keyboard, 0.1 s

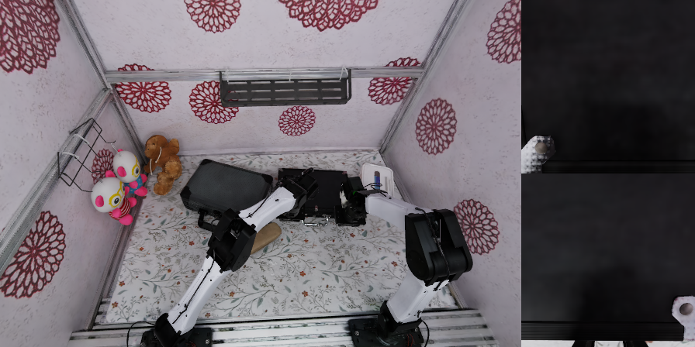R 317 835 469, 0 97 24, 100 1 -5, 25. L 110 834 489, 2 97 25, 100 0 -6, 25. Camera 868, 0 76 65, 100 0 0

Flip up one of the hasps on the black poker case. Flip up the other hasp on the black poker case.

R> s3 x5 L> s2 x5
